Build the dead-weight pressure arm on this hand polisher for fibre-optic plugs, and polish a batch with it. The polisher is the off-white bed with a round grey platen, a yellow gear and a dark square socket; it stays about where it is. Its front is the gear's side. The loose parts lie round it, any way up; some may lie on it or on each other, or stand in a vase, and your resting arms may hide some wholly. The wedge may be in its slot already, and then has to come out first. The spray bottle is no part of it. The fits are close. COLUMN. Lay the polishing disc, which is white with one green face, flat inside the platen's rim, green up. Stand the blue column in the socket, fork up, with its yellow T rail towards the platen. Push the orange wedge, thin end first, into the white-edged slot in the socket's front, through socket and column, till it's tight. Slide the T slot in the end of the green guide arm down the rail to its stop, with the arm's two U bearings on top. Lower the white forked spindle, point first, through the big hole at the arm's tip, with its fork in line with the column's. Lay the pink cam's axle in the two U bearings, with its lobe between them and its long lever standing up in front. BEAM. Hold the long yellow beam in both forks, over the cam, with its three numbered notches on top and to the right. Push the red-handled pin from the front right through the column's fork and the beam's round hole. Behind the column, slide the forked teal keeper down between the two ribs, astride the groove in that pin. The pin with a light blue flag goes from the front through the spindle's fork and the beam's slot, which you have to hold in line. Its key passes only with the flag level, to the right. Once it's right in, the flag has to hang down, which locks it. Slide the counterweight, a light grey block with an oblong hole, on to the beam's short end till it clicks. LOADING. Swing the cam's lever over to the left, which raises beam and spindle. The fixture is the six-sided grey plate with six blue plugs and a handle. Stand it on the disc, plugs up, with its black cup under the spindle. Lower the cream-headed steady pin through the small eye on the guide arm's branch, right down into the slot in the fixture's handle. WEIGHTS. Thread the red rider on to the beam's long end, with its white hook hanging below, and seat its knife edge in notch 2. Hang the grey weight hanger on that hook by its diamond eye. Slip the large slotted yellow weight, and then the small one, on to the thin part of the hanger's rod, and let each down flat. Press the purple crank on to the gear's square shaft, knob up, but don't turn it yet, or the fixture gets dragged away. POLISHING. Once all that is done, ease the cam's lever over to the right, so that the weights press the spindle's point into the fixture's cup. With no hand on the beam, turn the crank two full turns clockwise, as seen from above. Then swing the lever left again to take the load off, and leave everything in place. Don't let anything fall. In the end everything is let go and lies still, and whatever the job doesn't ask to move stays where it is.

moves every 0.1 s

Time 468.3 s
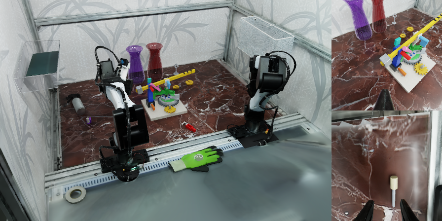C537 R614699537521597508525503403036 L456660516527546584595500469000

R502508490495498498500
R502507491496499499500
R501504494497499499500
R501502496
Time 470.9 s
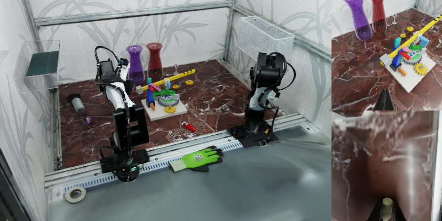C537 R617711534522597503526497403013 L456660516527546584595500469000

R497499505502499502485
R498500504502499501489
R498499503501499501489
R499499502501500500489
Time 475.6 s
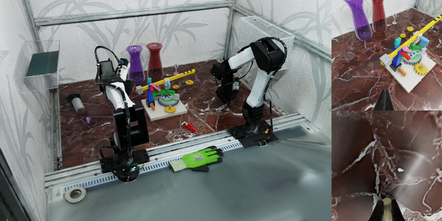C537 R579711550515598514576498435012 L456660516527546584595500469000

R499504503
R499501504
R498500504
R498500504
R498500504
R498500504
R499500504
R499500503
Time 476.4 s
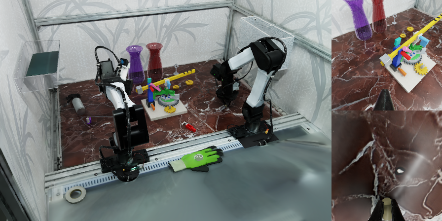C537 R579712550515598514576498435012 L456660516527546584595500469000

R499500503
hold
hold
R501500497
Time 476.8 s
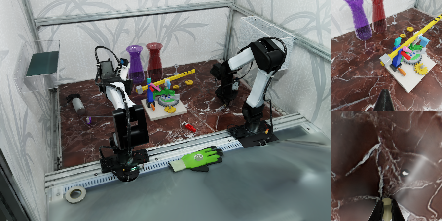C537 R578712552514598517576500435012 L456660516527546584595500469000

R501500497
R501500497
R501500499500500500518
R500500501500500500518
R499495500500500500514
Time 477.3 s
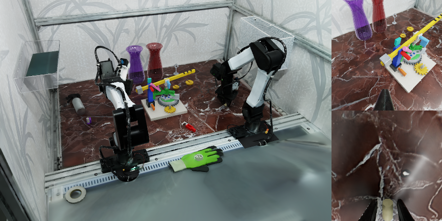C537 R578712552514598517576500435028 L456660516527546584595500469000

R498490498
R497487498
R496484499
R496475501499500503500
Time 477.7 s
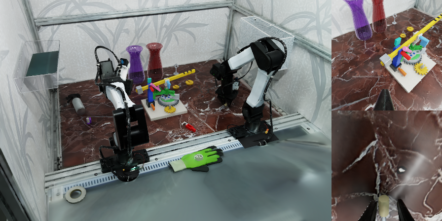C537 R579710551515598515577498436028 L456660516527546584595500469000

R496467501495501505500
R498470502490501508500
R500478499486500511500
R501488495482499513509
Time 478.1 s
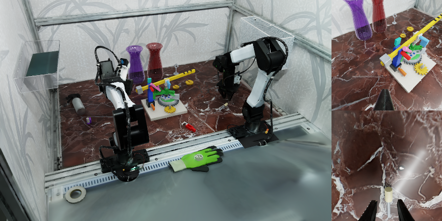C537 R579703553509599508575498434030 L456660516527546584595500469000

R499493493481497515509
R496491496482497517505
R494488499484497519500
R492489499489497515500
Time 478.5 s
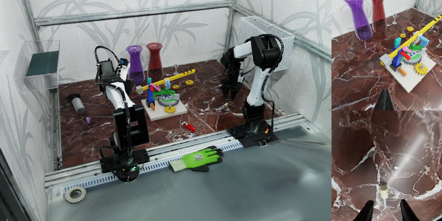C537 R581702554497600491575496433037 L456660516527546584595500469000

R491491497494497511500
R491493495496498508500
R492493497498499506500
R494493498499499505500
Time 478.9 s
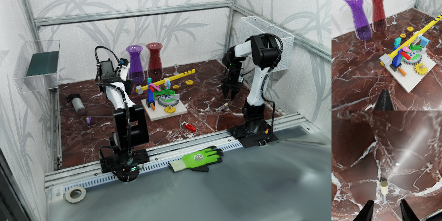C537 R580702553493599487576498435037 L456660516527546584595500469000

R495494499499500504500
R496494501500500503500
R497495502
R499497502
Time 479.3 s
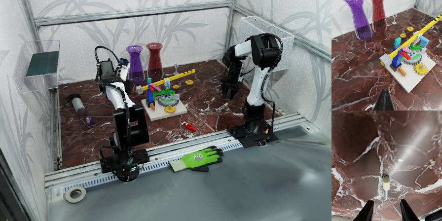C537 R579701553490599486576499436037 L456660516527546584595500469000

R500498501
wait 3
R498507499
R497513498500500500500
R497514498
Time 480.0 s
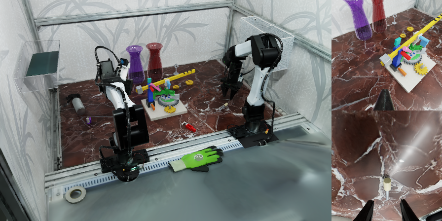C537 R579701553489599487576500435037 L456660516527546584595500469000

R498518496
R498519497
R497521496
R497518497
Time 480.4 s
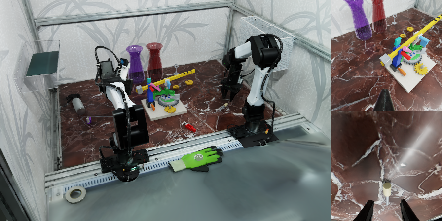C537 R579704553489599488576501435037 L456660516527546584595500469000

R497518496
R497518496497501500500
R497516495497501500500
R497517494497501500500
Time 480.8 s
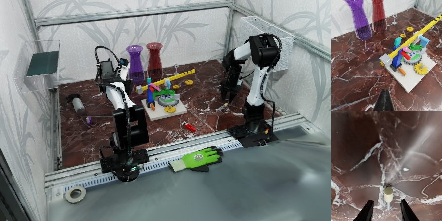C537 R579706553488599488576501435037 L456660516527546584595500469000

R497517494
R498516494497501500500
R498514494497501499500
R498511495
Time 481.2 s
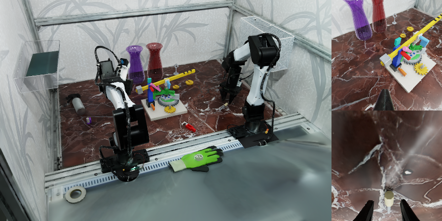C537 R578708553488599488576502435037 L456660516527546584595500469000

R498510494
R499510493497500499500
R499510493497500499500
R499509494
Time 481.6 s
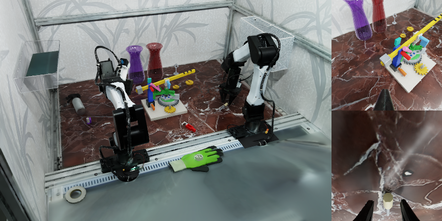C537 R578710552488598486576500435037 L456660516527546584595500469000

R499505497
R500502500
hold
hold
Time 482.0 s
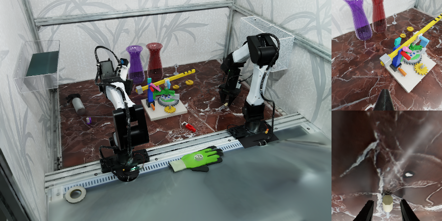C537 R578711552489598486576500435037 L456660516527546584595500469000

hold
R501500499500500500463
R501500499500500500463
R500500499500500500485
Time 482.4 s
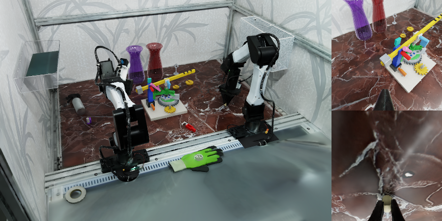C537 R578711552489598486576500435012 L456660516527546584595500469000

R500500500500500500489
R500500500500500500489
R500500500500500500489
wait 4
R500495500
R500490500
R496476502503496498490
R492463505506493497490
R484461511512487496490
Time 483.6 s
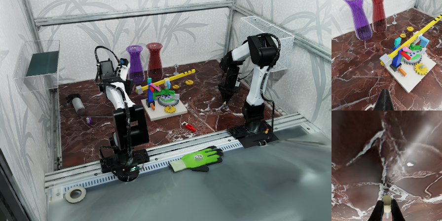C537 R576706552490599487579500439012 L456660516527546584595500469000

R481467514516485494490
R480477512517483493490
R479481513518483492490
R475479518521483494490
